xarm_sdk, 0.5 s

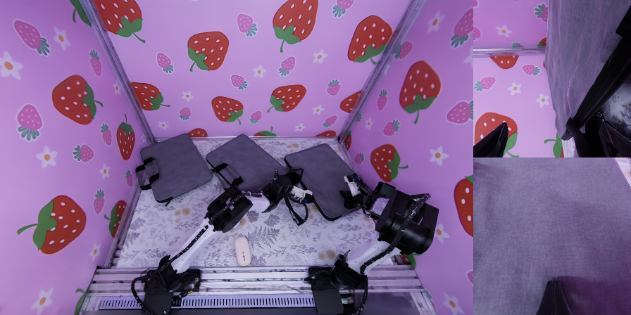R 343 -435 46, 74 22 -63, 31 -95 3, 0. L 418 -233 71, 67 -72 -20, -14 15 -98, 92. Camera -123 63 879, 64 0 -77, -1 -100 -1
right.set_servo_cartesian([342.8, -435.5, 46.5, 177.7, -50.6, 19.7])
right.set_gripper_position(0)
left.set_servo_cartesian([418.0, -233.0, 71.3, -101.5, 0.1, -137.0])
left.set_gripper_position(835)

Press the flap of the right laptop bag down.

right.set_servo_cartesian([335.6, -430.3, 33.3, 180.5, -49.4, 17.4])
left.set_servo_cartesian([434.3, -230.4, 62.9, -102.2, 0.1, -135.5])
left.set_gripper_position(846)
